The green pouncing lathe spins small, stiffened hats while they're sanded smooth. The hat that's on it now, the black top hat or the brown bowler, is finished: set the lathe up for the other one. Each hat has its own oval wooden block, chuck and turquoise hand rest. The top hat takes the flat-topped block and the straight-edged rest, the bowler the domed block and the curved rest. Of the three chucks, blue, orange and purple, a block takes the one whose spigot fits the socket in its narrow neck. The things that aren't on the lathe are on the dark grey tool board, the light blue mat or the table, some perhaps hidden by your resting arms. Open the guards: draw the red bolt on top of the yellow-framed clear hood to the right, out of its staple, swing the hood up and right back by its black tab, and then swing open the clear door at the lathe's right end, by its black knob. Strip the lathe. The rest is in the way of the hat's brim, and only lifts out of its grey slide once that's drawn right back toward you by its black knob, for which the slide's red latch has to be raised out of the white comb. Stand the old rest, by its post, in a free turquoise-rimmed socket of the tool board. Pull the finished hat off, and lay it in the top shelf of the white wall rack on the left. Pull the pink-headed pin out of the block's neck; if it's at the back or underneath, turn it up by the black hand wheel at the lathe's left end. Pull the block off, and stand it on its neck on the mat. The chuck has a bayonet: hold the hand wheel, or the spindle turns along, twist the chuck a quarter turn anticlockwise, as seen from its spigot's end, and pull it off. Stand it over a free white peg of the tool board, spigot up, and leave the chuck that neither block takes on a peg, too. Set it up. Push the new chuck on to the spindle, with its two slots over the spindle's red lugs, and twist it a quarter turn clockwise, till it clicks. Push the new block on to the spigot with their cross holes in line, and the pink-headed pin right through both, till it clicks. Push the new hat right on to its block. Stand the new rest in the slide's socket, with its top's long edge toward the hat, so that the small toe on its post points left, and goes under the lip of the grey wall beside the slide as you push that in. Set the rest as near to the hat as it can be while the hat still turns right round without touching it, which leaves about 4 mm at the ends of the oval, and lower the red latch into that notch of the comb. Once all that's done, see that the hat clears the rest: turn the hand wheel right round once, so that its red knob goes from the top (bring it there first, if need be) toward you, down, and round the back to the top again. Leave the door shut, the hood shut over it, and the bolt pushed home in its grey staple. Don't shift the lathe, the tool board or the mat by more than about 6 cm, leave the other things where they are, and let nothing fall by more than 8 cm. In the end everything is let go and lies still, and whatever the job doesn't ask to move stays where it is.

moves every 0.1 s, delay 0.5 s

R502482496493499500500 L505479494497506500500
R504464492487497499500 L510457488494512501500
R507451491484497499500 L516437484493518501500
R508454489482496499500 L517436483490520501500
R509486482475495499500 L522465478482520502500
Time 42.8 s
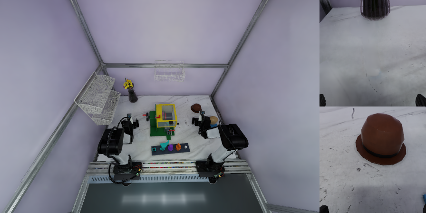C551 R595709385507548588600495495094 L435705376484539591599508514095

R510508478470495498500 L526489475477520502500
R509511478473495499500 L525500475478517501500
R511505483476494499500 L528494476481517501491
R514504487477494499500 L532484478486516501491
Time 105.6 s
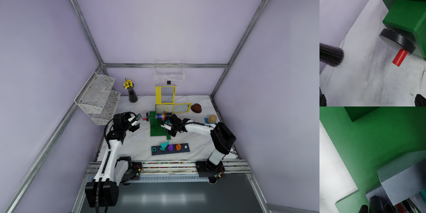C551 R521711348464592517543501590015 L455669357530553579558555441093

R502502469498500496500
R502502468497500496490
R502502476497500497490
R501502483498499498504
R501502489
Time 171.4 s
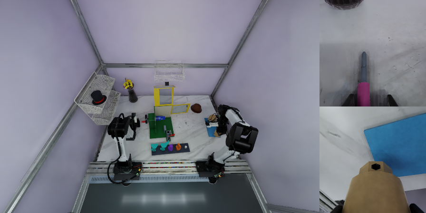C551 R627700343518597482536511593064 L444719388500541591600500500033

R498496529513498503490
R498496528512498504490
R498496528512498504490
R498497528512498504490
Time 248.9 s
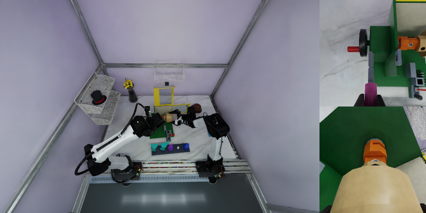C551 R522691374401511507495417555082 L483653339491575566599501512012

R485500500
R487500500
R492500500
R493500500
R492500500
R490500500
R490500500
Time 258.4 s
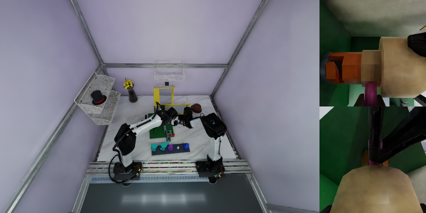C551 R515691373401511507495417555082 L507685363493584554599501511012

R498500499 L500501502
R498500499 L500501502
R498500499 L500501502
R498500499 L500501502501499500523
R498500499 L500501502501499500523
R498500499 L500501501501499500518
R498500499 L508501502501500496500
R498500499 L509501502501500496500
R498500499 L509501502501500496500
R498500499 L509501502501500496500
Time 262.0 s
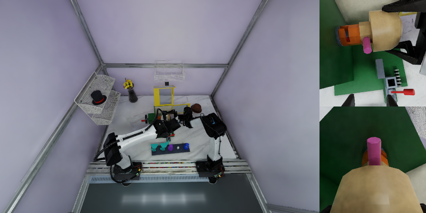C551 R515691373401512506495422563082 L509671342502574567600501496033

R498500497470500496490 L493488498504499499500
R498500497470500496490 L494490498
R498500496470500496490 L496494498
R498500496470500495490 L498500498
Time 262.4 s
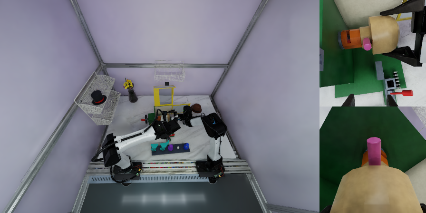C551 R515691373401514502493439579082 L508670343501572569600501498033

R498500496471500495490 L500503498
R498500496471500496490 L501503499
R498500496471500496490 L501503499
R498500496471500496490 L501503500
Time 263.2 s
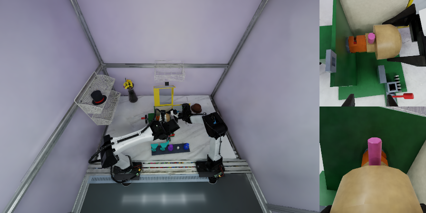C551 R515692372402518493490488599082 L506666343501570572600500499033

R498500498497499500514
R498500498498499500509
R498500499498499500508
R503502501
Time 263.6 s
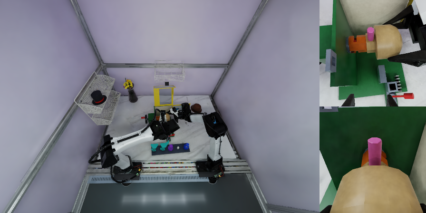C551 R515691372402519490491504599082 L506666343500570572600500499033

R507504502
R506504501
R506503501
R505502500
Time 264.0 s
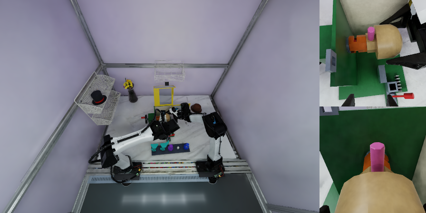C551 R512691371403519488489504599091 L506666343500570572600500499033

R502502498
R501501497
R514501499
R527501501
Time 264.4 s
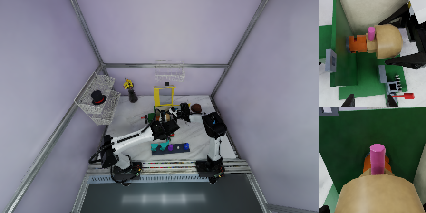C551 R513691372402519489490505599091 L506666343500570572600501499033

R539501502
R543498502
R542492498502500498500
R542487495502502495500
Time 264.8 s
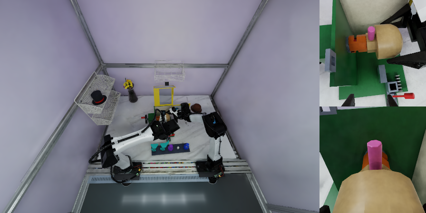C551 R514691371403519488489507599091 L506666343500570572600501499033

R537486491501502494500
R537482490501504493500
R538480492502505491500
R542481493501507489500
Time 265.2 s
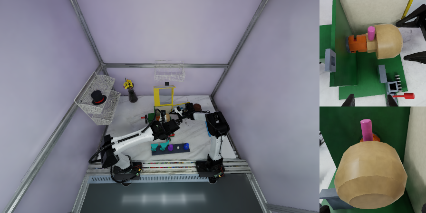C551 R528693375402520491493510599091 L506666343500570572600501499033

R531484494501505490500
R531486493501505489500
R533487492500505488500
R540485493499506487500
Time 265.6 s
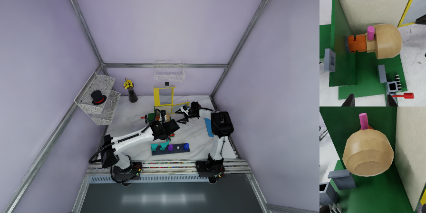C551 R541691375403525496499512599091 L506666343500570571600500499033

R532485495500505490500
R532487496500505489500
R533489497499505488500
R536489499499506487500
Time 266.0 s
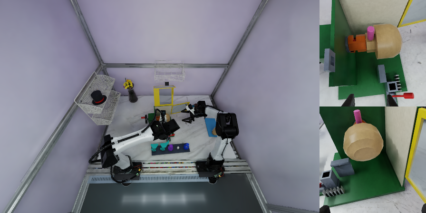C551 R552689375406533503508513599091 L507666343500570571600500499033

R541491506499508486500
R540496508497508485500
R535498509497507485500
R533505514496508486500
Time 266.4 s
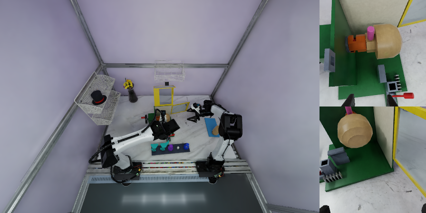C551 R563686377410542510517514598091 L507666343500570571600500499033

R532514518493509486500
R533518523492510487500
R533519526492510487500
R533517527493511487500
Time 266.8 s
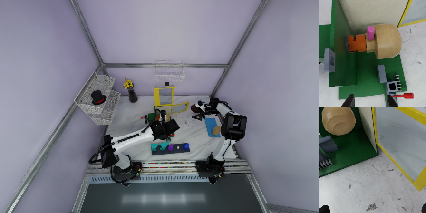C551 R577683382417552520529509595091 L507666343500570571600500499033

R532517528493511486500
R523513518495509489500
R524513520495509489500
R527514522495509489500
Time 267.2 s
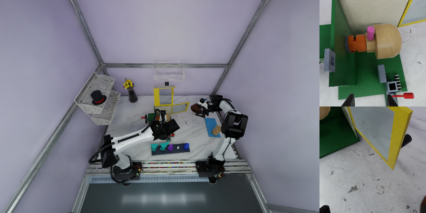C551 R587687390426562525538509592091 L507666343500570571600500499033

R531514529496510488500
R526514520495509490500
R522512514495508491500
R519509513496507492500
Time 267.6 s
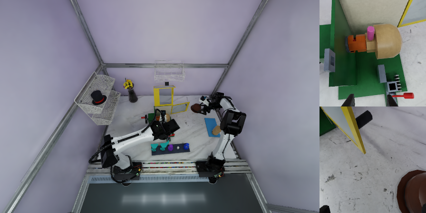C551 R594691398435570528547508588091 L507666343500570571600500499033

R518508513496506492500
R517508510496506493500
R515508506496505494500
R512507504496505495500
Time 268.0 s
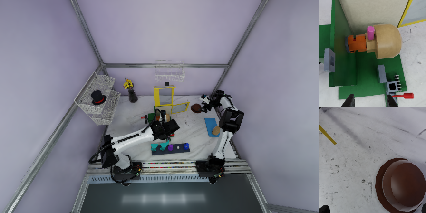C551 R602695407444576532554505584091 L507666343500570571600500499033

R511506504496504496500
R510505504497504496500
R510506504497504496500
R510505503497504496500
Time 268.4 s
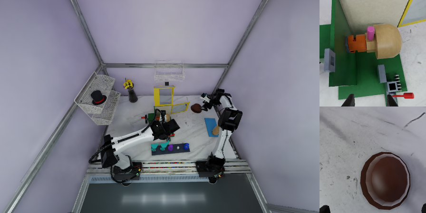C551 R606697412449580533558503581091 L507666343500570571600500499033

R508504503497503496500
R506503500497502497500
R504503498497501498500
R503503497498501498500
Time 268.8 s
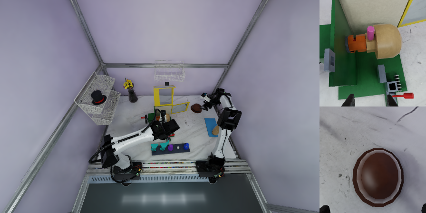C551 R608698413452581534560502580091 L507666343500570571600500499033

R504502498
R504503498
R503502498
R502502498
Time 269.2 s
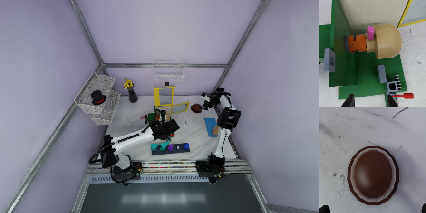C551 R609698415454582534562502579091 L507666343500570571600500499033

R501501498
hold
hold
hold
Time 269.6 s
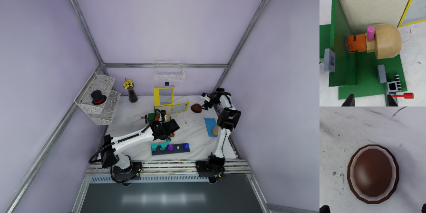C551 R610699415455583534562502578091 L507666343500570571600500499033

hold
R493513503
R486524508
R481533514
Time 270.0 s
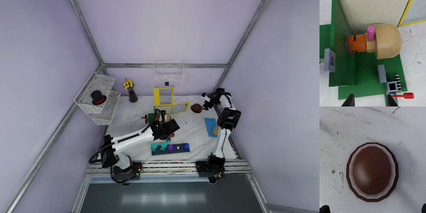C551 R610699414456583533562502578091 L507666343500570571600500499033

R478536520
R477536522
R481533521
R489520517503501499500
R493513514503501499500
R494509513503500499500
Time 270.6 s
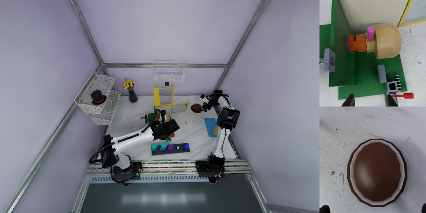C551 R607707415456584531563505578091 L507666343500570571600500499033

R494508510
R494507508
R495503507
R496500508503499500500
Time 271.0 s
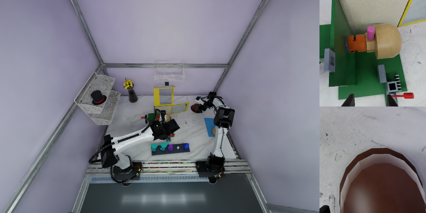C551 R602715418456584531563505577091 L507666343500570571600500499033

R496499508503499500500
R496499507503499500500
R496499506
R497499505
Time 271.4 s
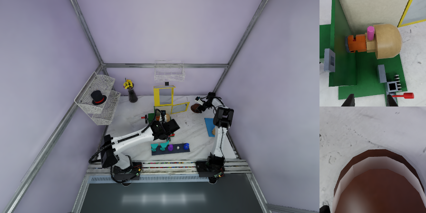C551 R602718419456584531564505577091 L507666343500570571600500499033

R498499504502500500460
R499499502501500500460
R500499501500500500460
R500499500500500500460
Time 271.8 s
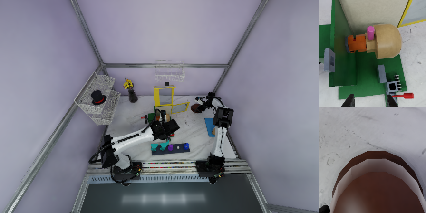C551 R601718420456584532563504577091 L507666343500570571600500499033

R500499500500500500460
hold
hold
hold
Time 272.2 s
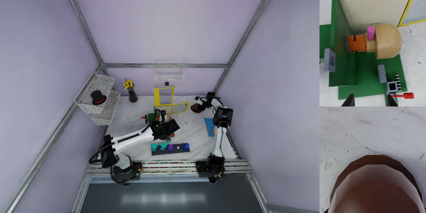C551 R601718421456584533563503578076 L507666343500570571600500499033

hold
R501484495
R503469491
R503469492
R503470495
R502472499503499500490
R502474501504499499490
R502476501504499499490
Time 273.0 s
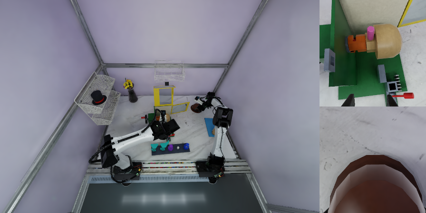C551 R601718420456584532563503577076 L507666343500570571600500499033

R502478500504500499490
R502480501504500499490
R502485501504500500490
R502495500
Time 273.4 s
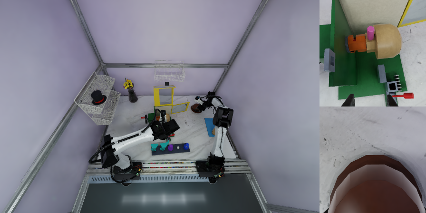C551 R601716419456584530563506577076 L507666343500570571600500499033

R502504499
R501508498
R499508498
R498508498
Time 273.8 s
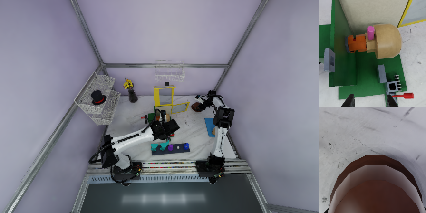C551 R601709419456584533563502578076 L507666343500570571600500499033

R498506499
R499504500
R499504501
R499504501
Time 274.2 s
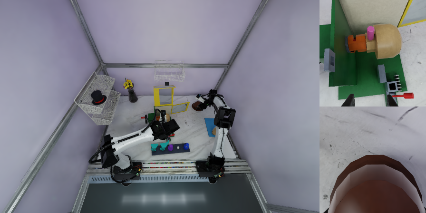C551 R602709419457584534563502577076 L507666343500570571600500499033

R499504501
R500503501
R500504500
R500504500
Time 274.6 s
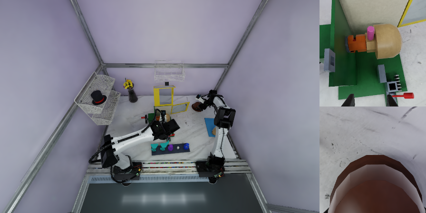C551 R601709419456583533563503577076 L507666343500570571600500499033

R500503500
R500504500
R500503500
R500502500
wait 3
R497491487498502504490
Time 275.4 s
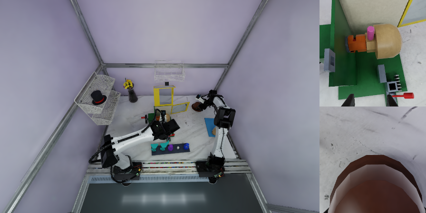C551 R601710419456583533563503578076 L507666343500570571600500499033

R494484474495504509490
R494481472494504510490
R495465470496506512490
R495455469497508514490
R494460470497507513490
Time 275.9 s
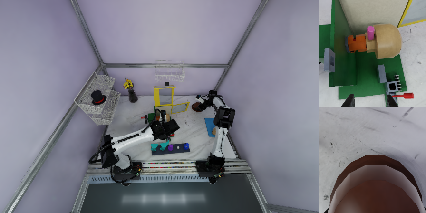C551 R601711418455583532563504578076 L507666343500570571600500499033

R492461469496507514490
R490464465494508515490
R490470467493507513490
R490468468493507513490
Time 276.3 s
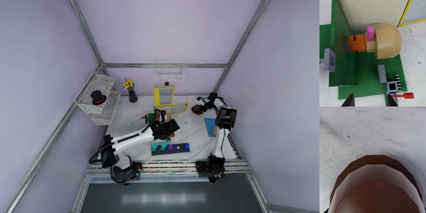C551 R599710409447581527565517574076 L507666343500570571600500499033

R490468470494507514490
R487469466492508516490
R485469465491508518490
R482470467491509519490
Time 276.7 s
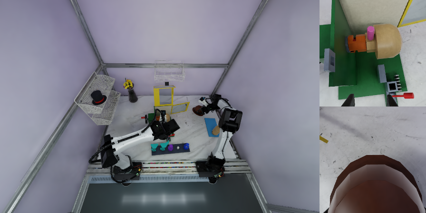C551 R598703399439575526567530568076 L507666343500570571600500499033

R479472469491509520490
R476474471490510521490
R475474474490510522490
R474475478490511523490
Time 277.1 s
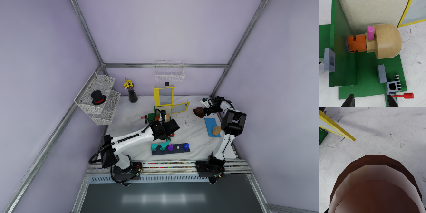C551 R595698391432568526566543562076 L507666343500570571600500499033

R472476481490511523490
R470478484490511523490
R469479487490511523490
R468480490491510523490
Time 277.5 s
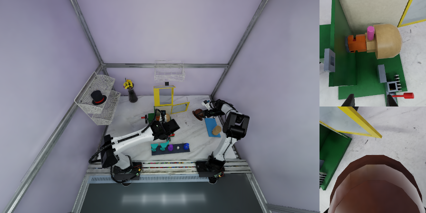C551 R589694382422557525561561550076 L507666343500570571600500499033

R469480493492510523490
R471481497493510522490
R472480499494509521490
R473480503496509519490
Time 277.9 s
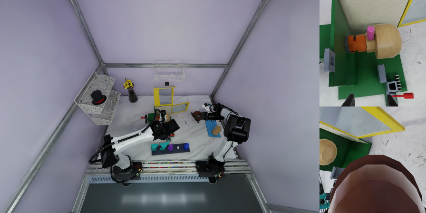C551 R581692375414543528551579534076 L507666343500570571600500499033

R474478506498508517490
R475477508500508516490
R475475510501508515490
R476477512502508513490
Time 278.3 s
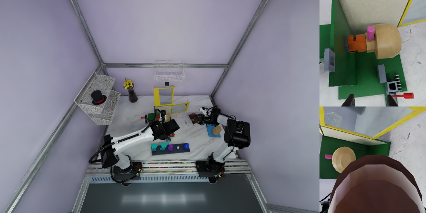C551 R571692369410529532535592517076 L507666343500570571600500499033

R476482513501509512490
R477485514501510510490
R478485514502510510490
R477486515503510509490
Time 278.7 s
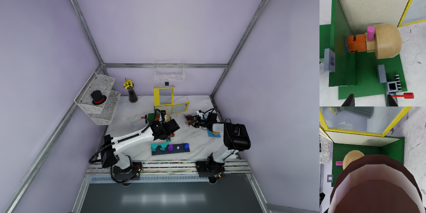C551 R562692368408517535520598506076 L507666343500570571600500499033

R477488515503511509490
R476489514502511509490
R476489514502511509490
R486487513503510507490
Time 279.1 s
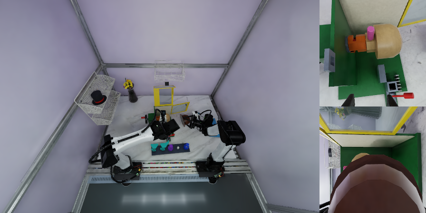C551 R552693369407510537511599499076 L507666343500570571600500499033

R488485514505510506490
R489482514506509506490
R488484514506508505490
R491485511505507504490
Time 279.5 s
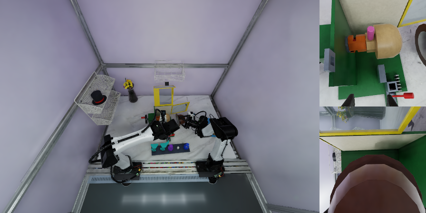C551 R542695370408506539504600495076 L507666343500570571600500499033

R494485511505507503490
R495485510506507503490
R493485509506506503490
R493486508506505503490
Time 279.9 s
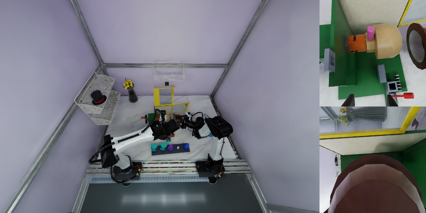C551 R537695371409504542501600493076 L507666343500570571600500499033

R493487509505505502490
R494487509505505502490
R495487509505505502490
R498489508504505502490
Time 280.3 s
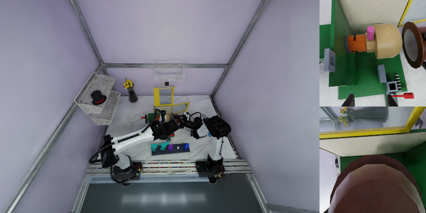C551 R534694371410503543500600493076 L507666343500570571600500499033

R500490508504505502490
R501490508504505502490
R501490507504505502490
R501490507504505502490
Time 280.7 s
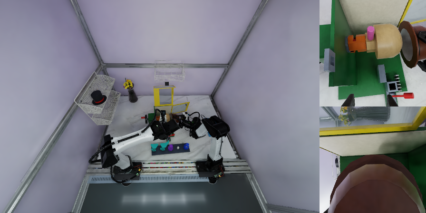C551 R532694372410502543500600495076 L507666343500570571600500499033

R501490507504505502490
R501490506504504502490
R501491504503503502490
R501493502503501501490
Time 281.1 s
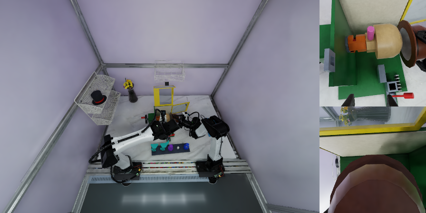C551 R531694372410502543500600495076 L507666343500570571600500499033

R500495501
R500497500
R500498500
hold
